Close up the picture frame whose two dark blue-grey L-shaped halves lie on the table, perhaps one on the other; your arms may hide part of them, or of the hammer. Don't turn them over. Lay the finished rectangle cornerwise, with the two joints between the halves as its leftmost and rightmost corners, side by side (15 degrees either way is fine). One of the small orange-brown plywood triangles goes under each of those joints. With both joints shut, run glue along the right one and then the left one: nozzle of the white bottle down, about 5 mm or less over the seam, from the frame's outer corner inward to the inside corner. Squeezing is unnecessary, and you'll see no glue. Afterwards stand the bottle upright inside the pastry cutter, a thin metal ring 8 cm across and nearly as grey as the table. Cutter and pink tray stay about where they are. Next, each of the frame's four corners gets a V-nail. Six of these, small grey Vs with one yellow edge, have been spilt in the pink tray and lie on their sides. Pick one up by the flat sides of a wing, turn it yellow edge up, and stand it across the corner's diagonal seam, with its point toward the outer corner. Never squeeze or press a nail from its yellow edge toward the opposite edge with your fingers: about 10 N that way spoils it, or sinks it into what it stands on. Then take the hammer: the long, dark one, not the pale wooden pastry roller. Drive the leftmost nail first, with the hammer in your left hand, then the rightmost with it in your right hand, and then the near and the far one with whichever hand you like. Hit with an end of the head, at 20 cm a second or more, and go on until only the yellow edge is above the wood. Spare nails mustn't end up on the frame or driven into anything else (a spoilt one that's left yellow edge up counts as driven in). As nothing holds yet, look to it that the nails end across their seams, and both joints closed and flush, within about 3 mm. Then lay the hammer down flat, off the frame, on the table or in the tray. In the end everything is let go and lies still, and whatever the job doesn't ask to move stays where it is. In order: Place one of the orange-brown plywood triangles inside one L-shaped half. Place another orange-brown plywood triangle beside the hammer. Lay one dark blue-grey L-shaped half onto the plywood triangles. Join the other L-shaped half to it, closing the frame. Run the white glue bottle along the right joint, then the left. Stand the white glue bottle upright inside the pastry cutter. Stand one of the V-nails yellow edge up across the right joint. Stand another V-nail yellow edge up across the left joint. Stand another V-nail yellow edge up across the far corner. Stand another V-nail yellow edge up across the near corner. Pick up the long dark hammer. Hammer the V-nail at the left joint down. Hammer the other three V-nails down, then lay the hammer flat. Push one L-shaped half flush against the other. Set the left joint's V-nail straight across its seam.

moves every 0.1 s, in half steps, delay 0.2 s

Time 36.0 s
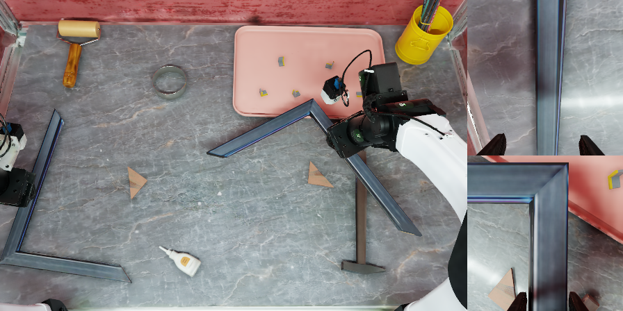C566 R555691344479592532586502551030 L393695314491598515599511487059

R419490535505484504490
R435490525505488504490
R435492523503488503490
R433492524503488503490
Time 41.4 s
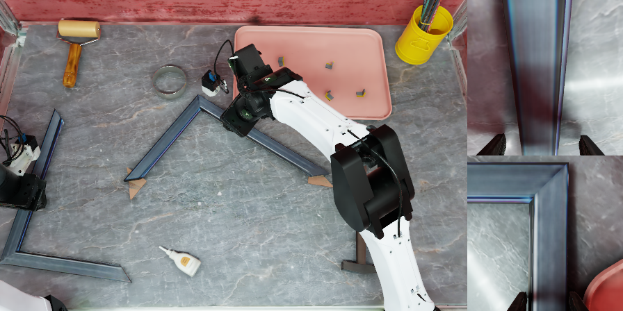C566 R501706362465591521557502582030 L394709312499600498599501486059

L495494517
L496494515
L494494515
L494494515
L494494513
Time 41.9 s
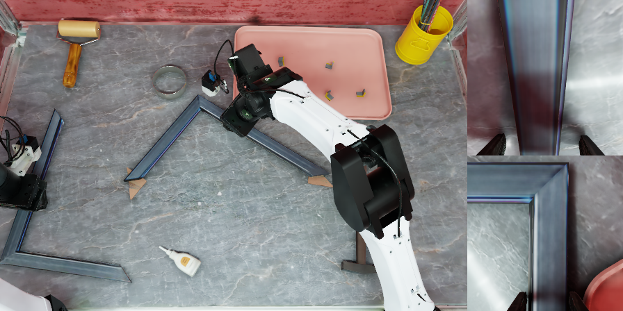C566 R501706362465591521557503582030 L393709312499600498599500486059

L498496508
hold
hold
hold
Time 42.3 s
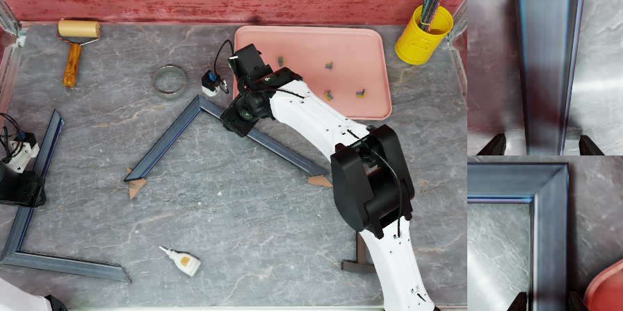C566 R501706362465591521557503582030 L393708314498600499599501487059

R502500499500500500514 L500500500500500500460
R502500499500500500506 L500500500500500500460
L500500500500502500478
L500500500500502500489
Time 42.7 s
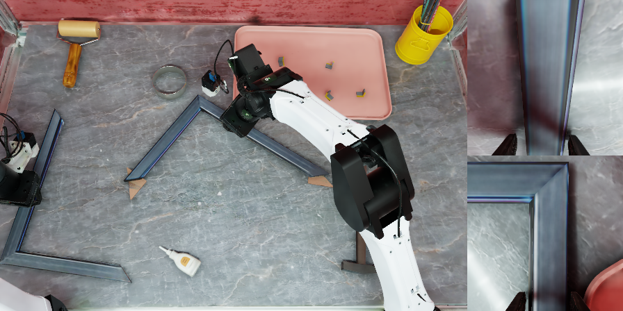C566 R501706362465591521557503582036 L393708314499600499599501488035

L500500500500502500489
L500500500500502500489
hold
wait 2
R499466502 L500464500
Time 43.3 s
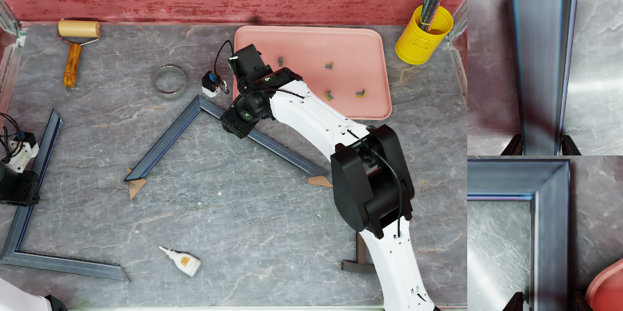C566 R501706361465592521557503582036 L393708314499600499599501488030

R499434502 L501426498
R505408497 L503396497
R512388495 L509378490
R536398477504500499500 L540404476499492498490
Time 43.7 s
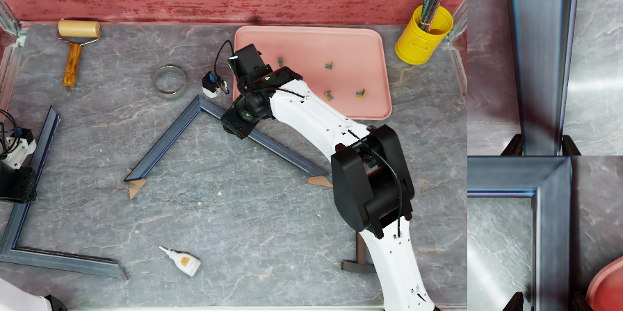C566 R502705361466592520557504582036 L392704315498600500599502487030

R555410462502498499500 L566438465495482496490
R567428455 L585468458491476493490
R577444455499498496500 L591486457493468494490
R578454460 L591496457495462496490
